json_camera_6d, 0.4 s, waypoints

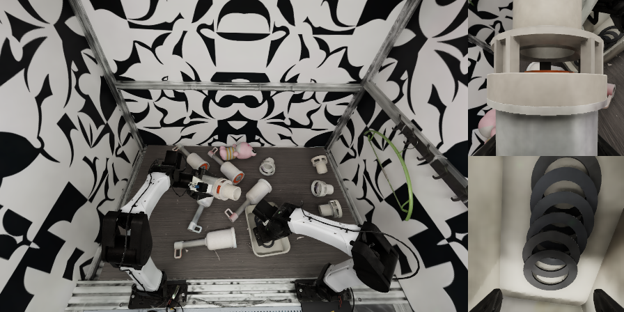R 142 337 832, -6 58 81, 95 -22 23, 80. L -91 122 812, 87 23 44, -23 97 -6, 71. Camera 900, 4 -65 -76
{"right": {"position": [0.142, 0.337, 0.832], "rotation": [-0.311, -0.785, 0.536, 0.948, -0.218, 0.231], "gripper": 0.080}, "left": {"position": [-0.091, 0.122, 0.812], "rotation": [0.442, 0.052, -0.896, -0.229, 0.972, -0.057], "gripper": 0.071}}

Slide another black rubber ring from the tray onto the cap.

{"right": {"position": [0.147, 0.353, 0.842], "rotation": [-0.291, -0.788, 0.542, 0.955, -0.203, 0.217], "gripper": 0.080}, "left": {"position": [-0.091, 0.122, 0.812], "rotation": [0.442, 0.050, -0.896, -0.229, 0.972, -0.059], "gripper": 0.057}}
